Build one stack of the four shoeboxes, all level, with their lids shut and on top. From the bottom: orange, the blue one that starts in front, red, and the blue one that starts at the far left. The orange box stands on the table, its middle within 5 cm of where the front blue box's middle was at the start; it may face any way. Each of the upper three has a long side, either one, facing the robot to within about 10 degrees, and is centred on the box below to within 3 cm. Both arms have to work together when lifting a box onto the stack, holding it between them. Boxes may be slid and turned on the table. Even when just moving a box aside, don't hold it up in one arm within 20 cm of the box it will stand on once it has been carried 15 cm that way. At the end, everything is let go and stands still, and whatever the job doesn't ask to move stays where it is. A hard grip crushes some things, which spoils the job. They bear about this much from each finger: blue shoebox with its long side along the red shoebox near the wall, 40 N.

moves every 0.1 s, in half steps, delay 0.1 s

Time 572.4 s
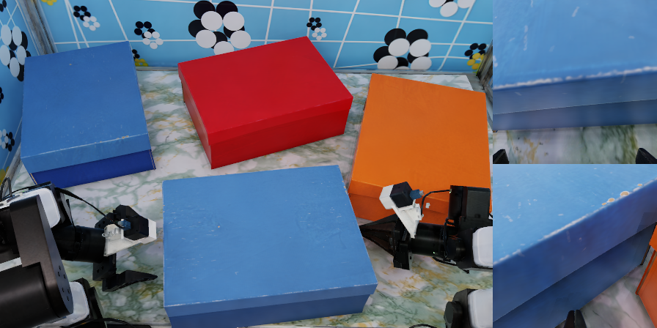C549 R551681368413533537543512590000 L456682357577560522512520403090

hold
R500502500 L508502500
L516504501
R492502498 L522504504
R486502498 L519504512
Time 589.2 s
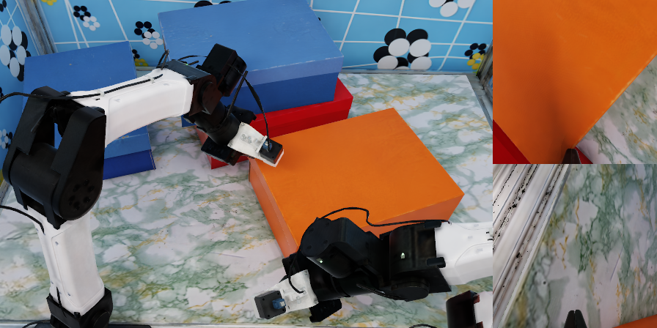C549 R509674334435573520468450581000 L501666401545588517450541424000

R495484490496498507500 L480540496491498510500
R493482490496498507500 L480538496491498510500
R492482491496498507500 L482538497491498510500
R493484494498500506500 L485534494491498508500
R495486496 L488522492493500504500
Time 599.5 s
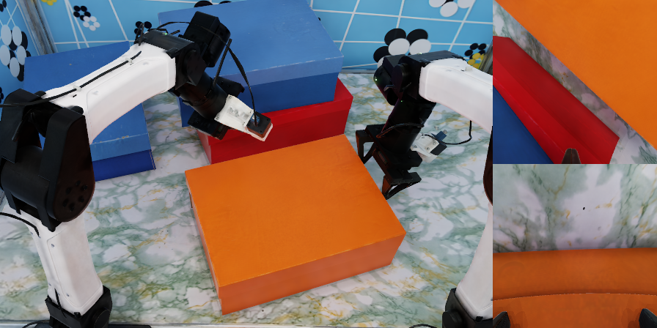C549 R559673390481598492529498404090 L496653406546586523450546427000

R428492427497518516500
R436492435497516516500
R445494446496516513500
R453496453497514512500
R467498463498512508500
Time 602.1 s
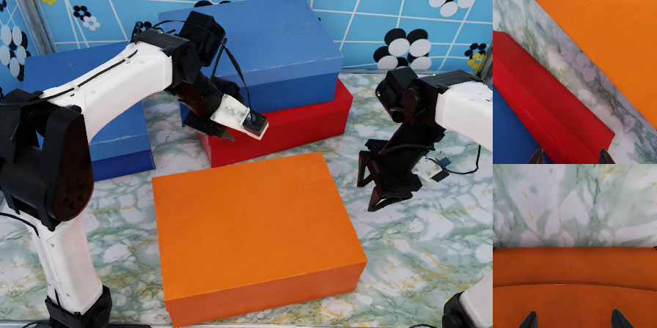C549 R554666378469595499521505402046 L492652406545586522452544424043

R519472641562426510460 L405388484504480480540
R513476646568416510478 L406394485502480480523
R507478646573412507500 L411420491495480480508
R507478648577410506500 L416442496491480481500
R502478649580412503500 L421464508487480481500
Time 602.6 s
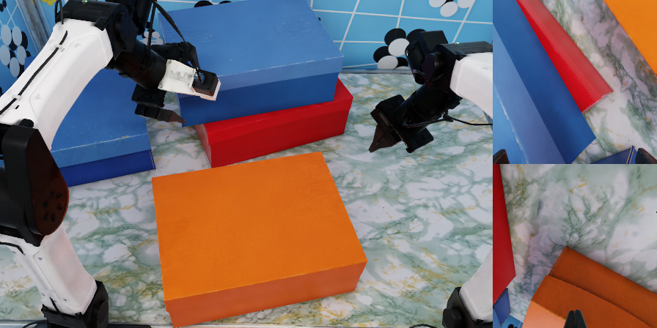C549 R559659405458589518559542431000 L469633409550580533474550417090

R502476649583412501500 L427476516484480483500
R498478649587414501500 L436498533480482482500
R496478649590416499500 L443518544477482481500
R489478649592420500500 L453536555474482476500
R483476651594422500500 L460542563474480474500
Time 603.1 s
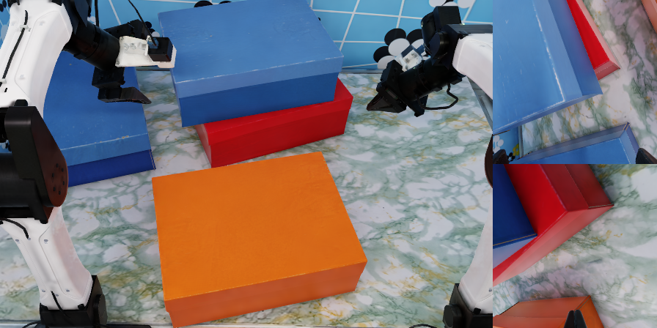C549 R561656429446578532578560484000 L454631418552578535492545411090

R477476650598424502500 L472546573476480470500
R472478646599426504500 L479550579476480468500
R466482638601430505500 L488552582479482467500
R461484632603432505500 L492554583480482467500
R460486622605438506500 L499552581484482468500
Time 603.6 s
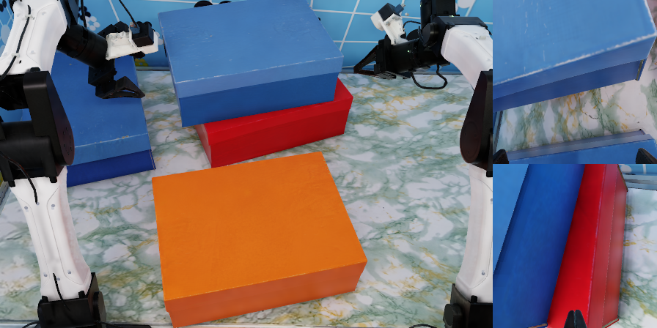C549 R557654456429557542570552549000 L447643434560574530510530405090

R460488615605442506500 L503548582486484469500
R466488594593454504500 L504536570490488472500
R470488574580462505500 L507526560493490475500
R479490542553474503500 L507512533495494482500
R486490521534484504500 L508500515498496487500
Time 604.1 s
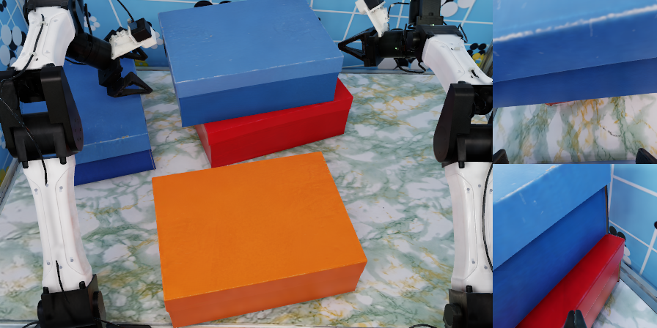C549 R551653475416533544551516585000 L446654449568567530522520405090

R490498507520490504500 L507494504500498492500
R492502506513492504500 L505494504500498494500
R494504505510494503500 L504496501
R494504505508494502500 L504498501
R496506505506496502500
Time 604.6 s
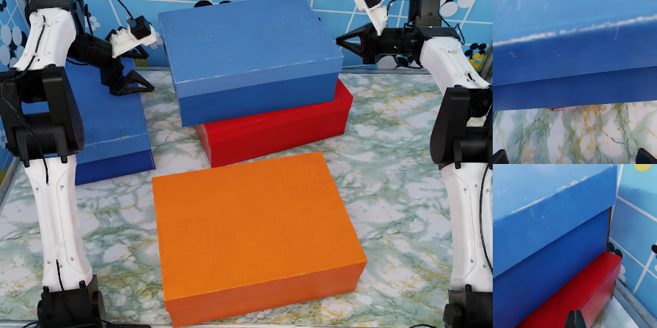C549 R550651477414528543547508588000 L446653450570565530524519405090

R499510504
R499514502
R499510502
R500510500 L501502496
R500512500
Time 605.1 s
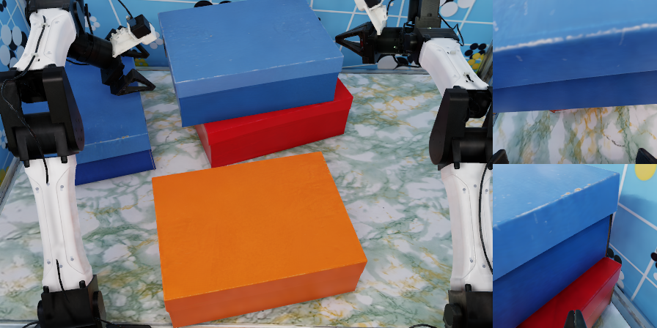C549 R550651477413526542545506589000 L446653450571564531525518405090

R500508500
hold
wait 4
R481504494 L518498503
R462508489 L537500509
R446504486 L550502513
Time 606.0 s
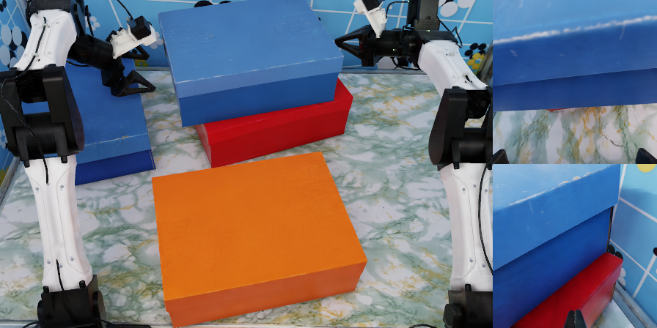C549 R550655477413527541545508589000 L447654450571564530525517405090

R436466485508502500500 L560498516
R435422487518498501500 L561492514506502502500
R428408481520494504500 L553486511508502500500
R408408465519482508500 L552476507509506497500
R389414446513470512500 L564466502513512491500
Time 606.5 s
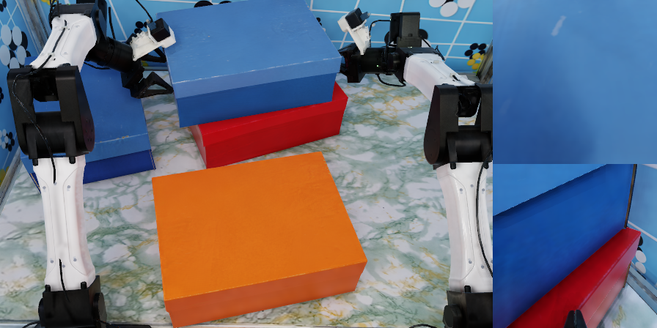C549 R543664475414531541547512588000 L456657452572563528524515404090

R381408438513464514500 L571456498514516487500
R388406436511464514500 L574446495515518486500
R387382431514460517500 L581426493516520482500
R382358426516458517500 L586404492518522480500
R385344416518458518500 L584390483519522478500
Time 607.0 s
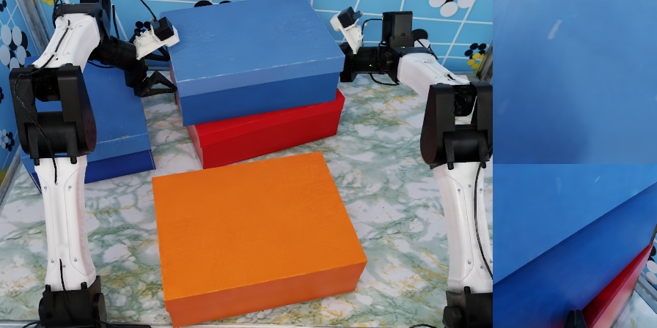C549 R539662474413530540544512589000 L458655452573563529524516404090

R386336404518460518500 L585388475516524480500
R393346381514460517500 L582408455513524479500
R396352363516462515500 L580412440513526479500
R403358340520464516500 L576422418513526479500
R408362325522466517500 L572424404515528477500
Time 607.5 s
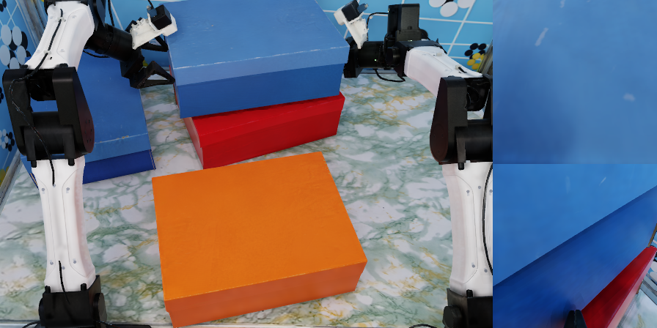C549 R540655465414531541547514587000 L458646445573563527522516404090

R415368308527470516500 L566430388516528475500
R421368302530472517500 L562432383520528475500
R424374296533474516500 L556436379520528475500
R430380300533476516500 L554438380520528475500
R435390302531478515500 L551442382518528474500
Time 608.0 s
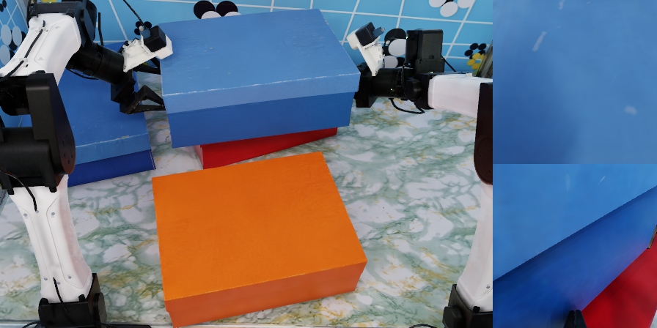C549 R542650437417532545552514584000 L459644423574564522516515402090

R440402301527478514500 L549448377514526473500
R444414302525478514500 L548454372510524472500
R447422303523478513500 L547454368509524469500
R453432305521480514500 L547456368507522471500
R457442306519482514500 L548458366505522470500
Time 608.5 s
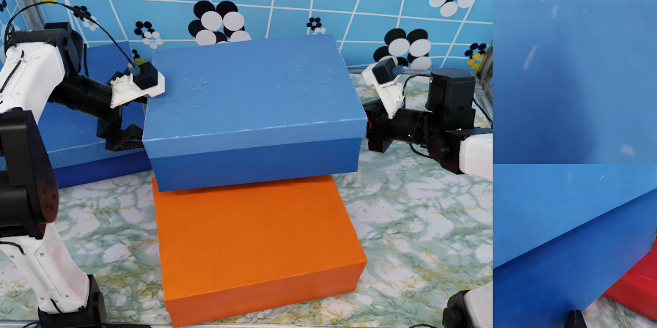C549 R543644405421529554558508581000 L458643398574565518508518402090

R462458310515482513500 L550464367501520475500
R465474313509482513500 L550472365499518481500
R464492333505480512500 L550482379498516485500
R465510350499478512500 L549494391496514486500
R464528387497476512500 L550508421492514485500
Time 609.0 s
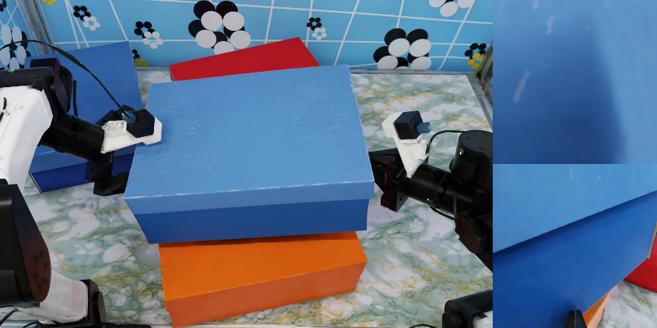C549 R543640375425520564565500576000 L459645375571568517502523403090

R466546417493476510500 L552520444491512481500
R467542442493474508500 L548518466491512481500
R467526455495474509500 L544510478495512480500
R470506466502478509500 L537498488499510483500
R474494474505482510500 L529500492500508485500
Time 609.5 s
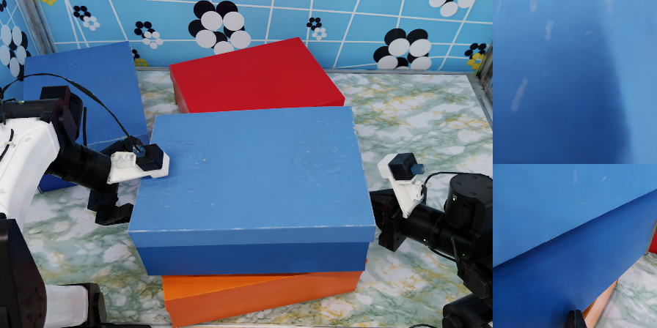C549 R544655367429529564568505574000 L460654368567573514499519402090

R491480487508492509500 L507500498499504496500
R508470500510500507500 L484504504500500506500
R525454501512500508500 L470492504
R539448503510502507500 L458484502
R547438497511506505500 L448472506496500507500
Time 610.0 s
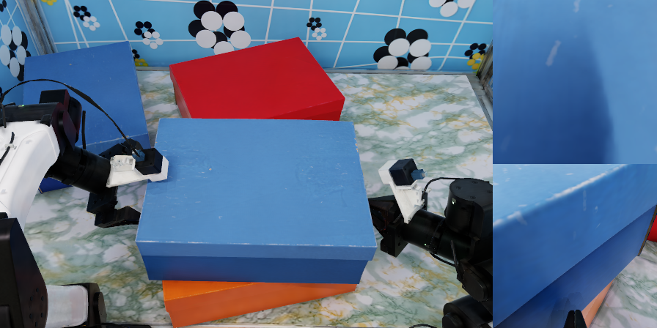C549 R547657367430530564569507572000 L458655369566574515500521402090

R545430490511508505500 L448464506495502511500
R525444485512502503500 L465474498493504508500
R508464486508498502500 L481488488491506508500
R496480486506494502500 L493502481490506505500
R497480491508496500500 L494502486492504506500
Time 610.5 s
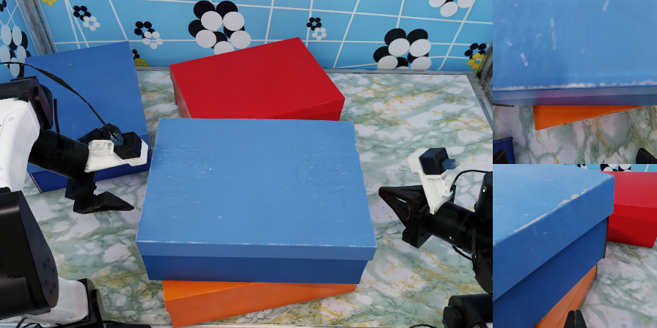C549 R554651368433528569573508568000 L451650371564575517501522402090

R498476493510498501500 L495502490494502505500
R499474496510498501500 L494502492494502505500
R499476498510500501500 L495500494494502505500
R500482500506500500500 L495500496
R500488500
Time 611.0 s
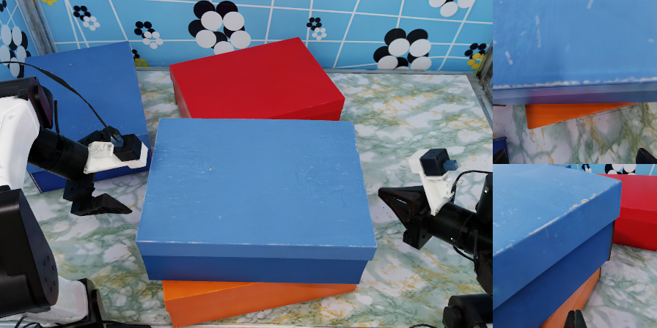C549 R554649367432526568572507569000 L450650370563576514499519402090

R502494501
hold
hold
hold
hold
R508506521492502498500 L496494520500500500460
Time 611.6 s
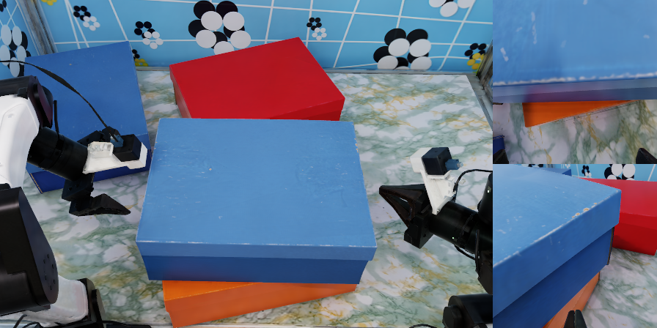C549 R554648367432525569572506569000 L450651370562577513499518402090

R517510542486504498500 L489492536498500499460
R524518582476504497500 L485488571498498499460
R527518608471502498500 L486488592498498501460
R524516632475494501500 L492490612499498504460
R520510645480490505500 L498494627500496506478
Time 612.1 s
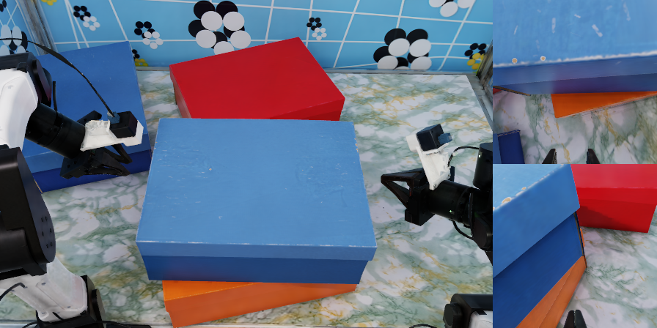C549 R559655382436543563575521563000 L446648384562577512500516401002

R516510657484486512500 L507500631502500509500
R513512660485486516500 L510506634501500511500
R509512659488486519500 L520516631502502515500
R508518657485486523500 L528526623501504517500
R504528649484486527500 L546540607501504519500
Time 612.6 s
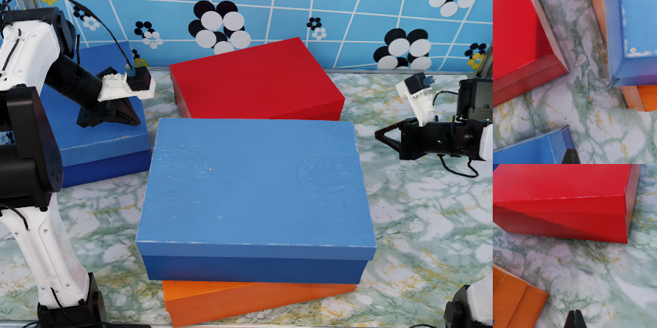C549 R563660414430549553571535561000 L448649408558581511496516401000

R502536642481488530500 L557552596500504521500
R493538610479488529500 L556554573501500519500
R486536581479490527500 L547552560501498517500
R487524536481492522500 L526534539500496513500
R490514507485494516500 L510516530504496507500
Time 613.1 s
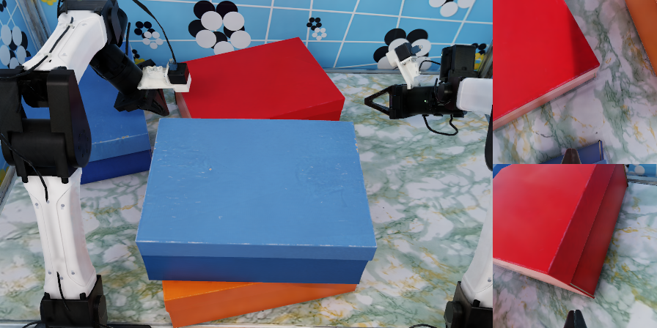C549 R564666443422543546563546563000 L458658422549587507490513401000

R493512490486496513500 L505506520503496503500
R493512488488498511500 L504504514
R495514490489498509500 L507504512
R495514490489498509500 L507504512
R497514491491498508500 L505504510
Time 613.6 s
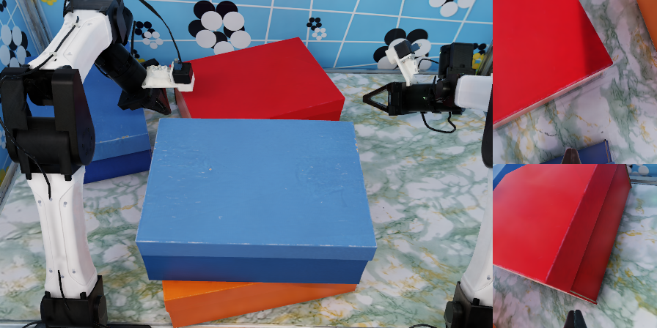C549 R563666443420541544560550562000 L458659424547588508491514401000

R496516493493498504500 L506504508
R497514495495498503500 L505504504
R499510496 L504502501
R501506498
hold
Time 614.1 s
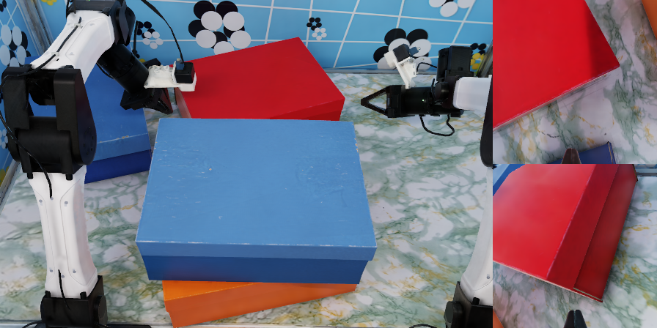C549 R562667443418540542558554561000 L459659425547588508491514401000

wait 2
R491508522495498503500 L508512502499502504500
R480514548491496508500 L515524505498506508500
R471516562491496510500 L518542516498508520500
R460512557493494510500 L514554525502508530500
R459500540495494509500 L505552526500502515500
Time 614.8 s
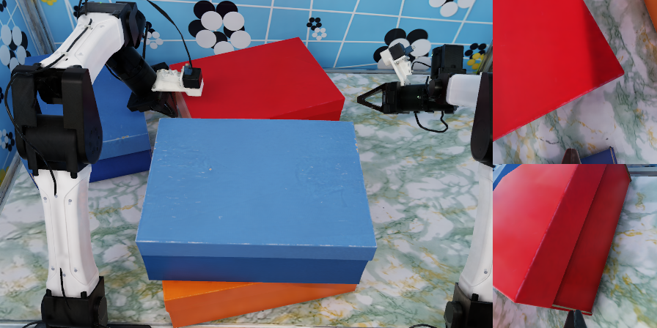C549 R561672450417539539556559559000 L462663426542590506487512402000

R463492533498494508500 L498544522497498495500
R470490524498496506500 L499528518495494480500
R472490519 L506518516494494471500
R462490503499496504500 L525506516496498472500
R450488494501492504500 L542498514499500477500
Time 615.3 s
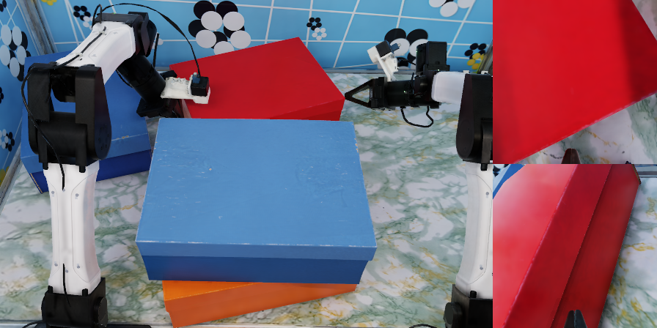C549 R555673454414537536552563558000 L464671430544590504487511401000

R446486486500488506500 L552484515505504476500
R444486479500486508500 L556472516509506476500
R469486472500490506500 L556472523513508477500
R478486462502492509500 L566472532518510474500
R496484443500496506500 L578472548526514474500
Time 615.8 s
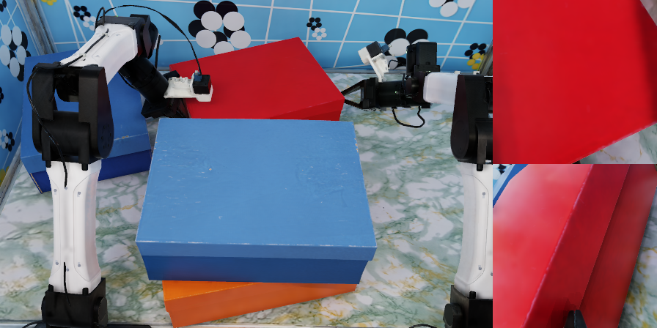C549 R551674453413536533549565558000 L466672432548588504488511401000

R512472433503500505500 L589472558533516472500
R525448428511502505500 L606474566538520471500
R530442427515504505500 L617476570540522470500
R522440433520502504500 L619478562538524470500
R515440442522502502500 L618478551536524471500
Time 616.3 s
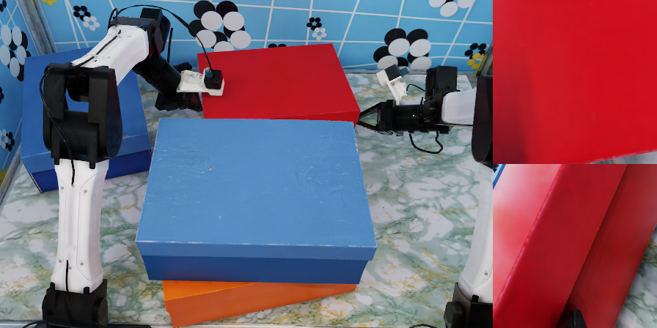C549 R560678439416538537553569549000 L474672442551584516484527405000

R503442453523498500500 L608476536529524473500
R499444460525498501500 L605476527526524474500
R497446476525496501500 L591476518521520477500
R496448484523496500500 L578478511516518480500
R496450499521496498500 L557482506511514484500
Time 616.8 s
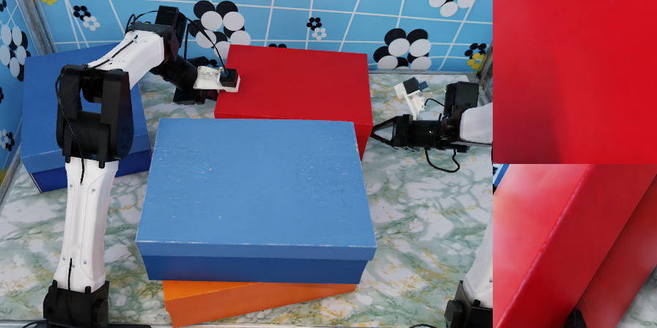C549 R565677429418538543556569546000 L482673451555579526481542411000

R496452505521498498500 L536486506508510488500
R503454509522500496500 L516488509507504492500
R511456514521502494500 L500492515507500496500
R526456510519502493500 L482492518507500496500
R540456507519502493500 L467492520507500498500
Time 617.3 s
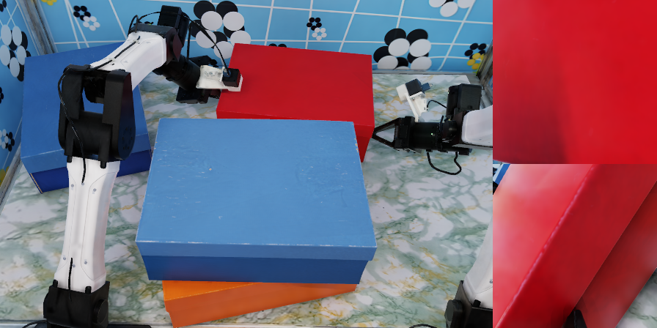C549 R566677428418538543557568547000 L483673452556578527481544413000

R556444502520504495500 L453484519
R563434498520506495500 L440476520
R542438498518502495500 L452480513
R520444502518498495500 L474490503
R503456505516496496500 L495500494497504497500
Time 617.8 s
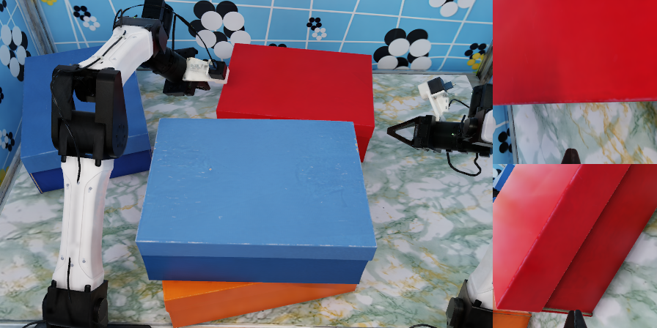C549 R576674427421537548559566546000 L475670456555578532482548414000

R501464504514498496500 L502502492497504495500
R500464506514498496500 L504500495497504495500
R500464506514498496500 L503498497499504496500
R500468506511498497500
R500476506509498498500
